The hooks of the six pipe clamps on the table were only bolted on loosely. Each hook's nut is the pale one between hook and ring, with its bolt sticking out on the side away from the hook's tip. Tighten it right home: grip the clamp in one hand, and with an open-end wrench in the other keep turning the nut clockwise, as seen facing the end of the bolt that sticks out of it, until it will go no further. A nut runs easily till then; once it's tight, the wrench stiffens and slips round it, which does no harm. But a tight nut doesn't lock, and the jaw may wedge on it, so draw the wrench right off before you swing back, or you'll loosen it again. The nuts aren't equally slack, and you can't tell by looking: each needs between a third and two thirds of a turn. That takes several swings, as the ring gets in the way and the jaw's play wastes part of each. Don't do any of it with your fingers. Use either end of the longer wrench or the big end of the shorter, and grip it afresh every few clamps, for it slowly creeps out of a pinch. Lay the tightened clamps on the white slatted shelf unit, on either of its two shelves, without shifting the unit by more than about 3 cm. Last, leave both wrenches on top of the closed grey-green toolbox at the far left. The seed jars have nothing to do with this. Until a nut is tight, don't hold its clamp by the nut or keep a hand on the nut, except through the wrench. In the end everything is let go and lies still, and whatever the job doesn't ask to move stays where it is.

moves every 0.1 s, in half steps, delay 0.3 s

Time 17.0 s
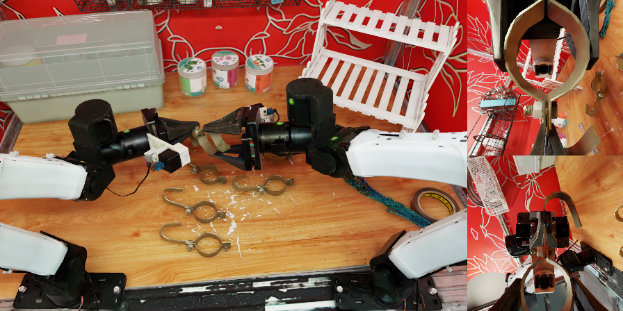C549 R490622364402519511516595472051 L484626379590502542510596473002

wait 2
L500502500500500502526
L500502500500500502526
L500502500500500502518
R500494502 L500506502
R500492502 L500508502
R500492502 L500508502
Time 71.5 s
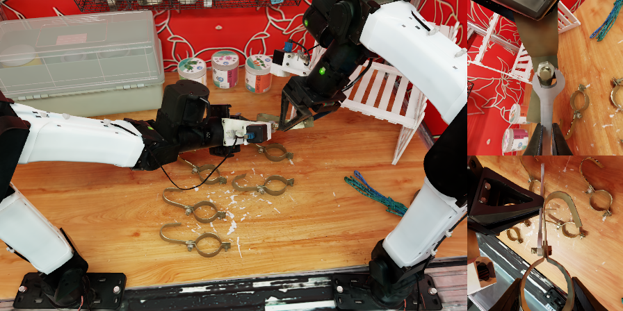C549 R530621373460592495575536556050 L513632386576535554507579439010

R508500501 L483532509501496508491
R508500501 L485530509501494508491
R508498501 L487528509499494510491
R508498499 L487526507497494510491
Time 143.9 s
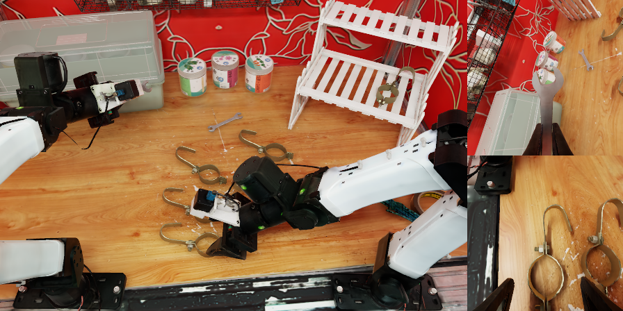C549 R491665337428569503505500600070 L447622400555535576528578444010

R481476492499494510500
R482478495499496508500
R486482497502498506500
R492490497
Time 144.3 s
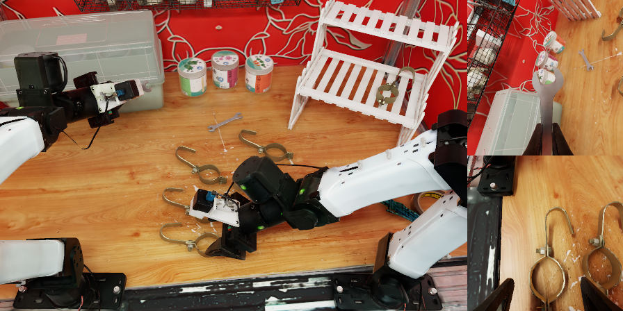C549 R490664337427568502503500600070 L447622400555535576528578444010

hold
hold
hold
R502506502
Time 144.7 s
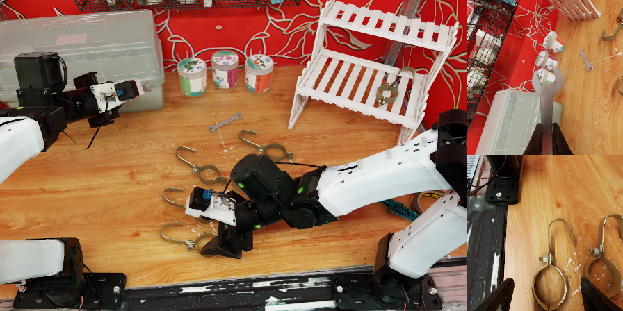C549 R488662336425566501502500600070 L447622400555535576528578444010

R502514504500500500500
R502530506
R505548506498496498500
R510546503
R514546501
R512538501
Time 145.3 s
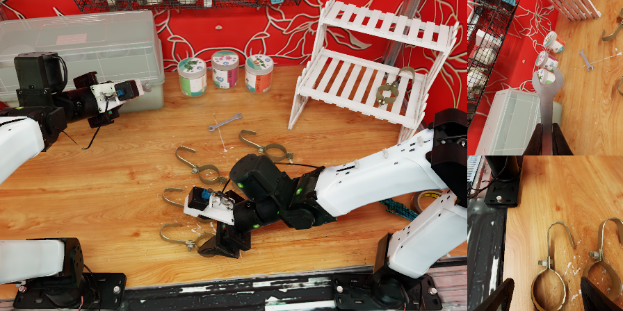C549 R486662336423564501501500600070 L447622400555535576528578444010

R512540503
R514536503
R512530503
R512528503
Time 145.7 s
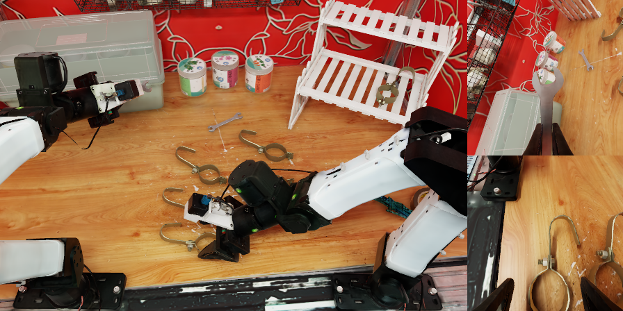C549 R486667336424565499499500600070 L447622400555535576528578444010

R514534501
R518536499
R518536499
R516532501
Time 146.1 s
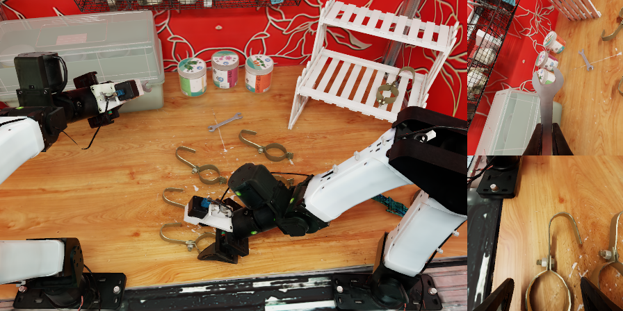C549 R486669337423564499499500600070 L447622400555535576528578444010

R516528501
R516524501
R518520501
R518520499498500494500
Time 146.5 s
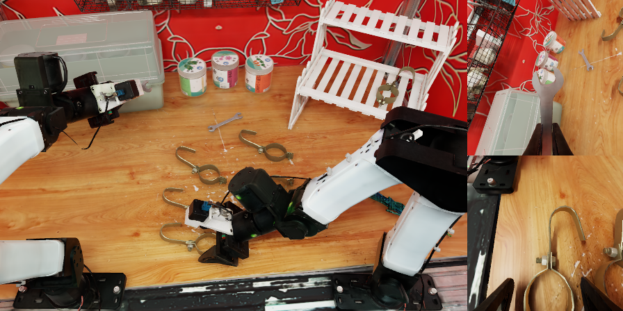C549 R486672337423564499499500600070 L447622400555535576528578444010

R518522499498500494500
R518522499498500494500
R516520499498500494500
R510512499
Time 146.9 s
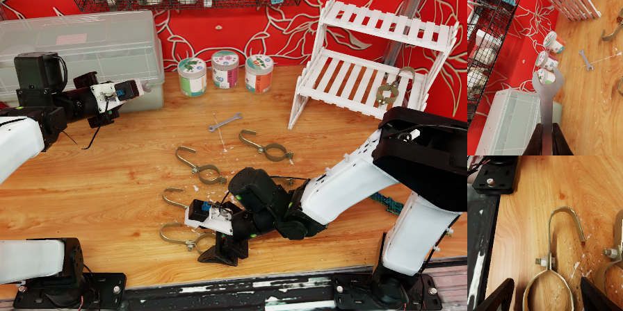C549 R486672337423564499499500600070 L447622400555535576528578444010

R504504500
hold
R502504500
R502504498
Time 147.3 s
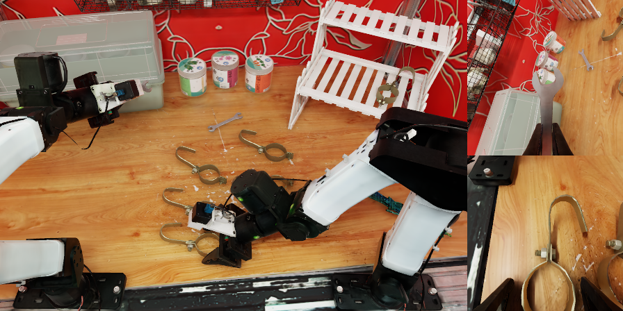C549 R488674337424565499499500600070 L447622400555535576528578444010

R502502498
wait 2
R502502498500502498460
R502502498500502498460
R502502500500502500460
R502502502500502500460
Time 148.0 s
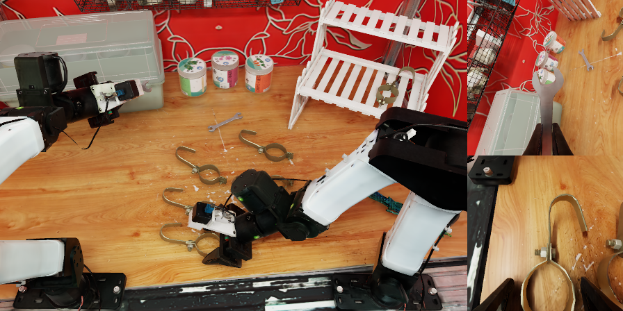C549 R488674337424565499499500600061 L447622400555535576528578444010

R502500500500502500460
R502502500500500498460
R502494500
R502486502
